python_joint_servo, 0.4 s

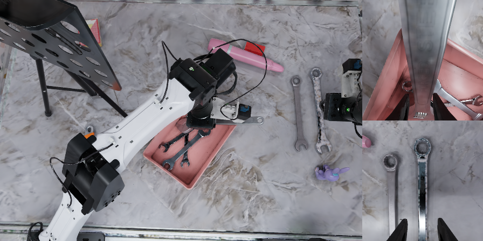R joints -15 100 66 -33 -6 -13, 387 -391 68, 41 0 -91, 0 -100 -1, 38. L joints -43 140 128 -73 14 53, 338 -59 56, -9 -23 -97, -99 12 6, 34. Camera 149 0 755, 26 2 -97, 3 -100 -1
right.servo_j([-0.263, 1.749, 1.155, -0.580, -0.111, -0.233])
right.gripper.move(0.038)
left.servo_j([-0.754, 2.446, 2.242, -1.279, 0.238, 0.919])
left.gripper.move(0.034)

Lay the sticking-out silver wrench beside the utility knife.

left.servo_j([-0.760, 2.449, 2.244, -1.282, 0.215, 0.915])
